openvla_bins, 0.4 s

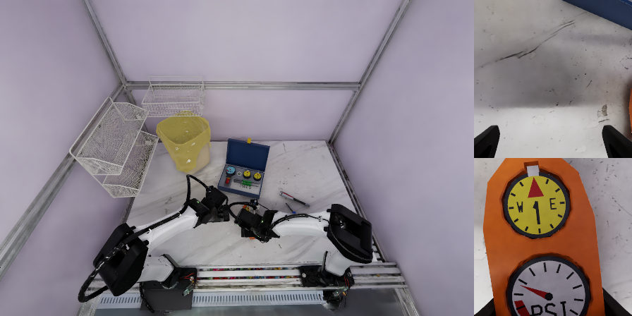R 68 311 876, -12 31 94, 99 -2 13, 70. L -98 251 872, 9 29 95, 99 -10 -6, 93. Camera 901, 2 -64 -77

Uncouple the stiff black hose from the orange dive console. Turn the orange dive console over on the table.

128 128 128 127 127 129 96 128 128 128 128 128 128 254
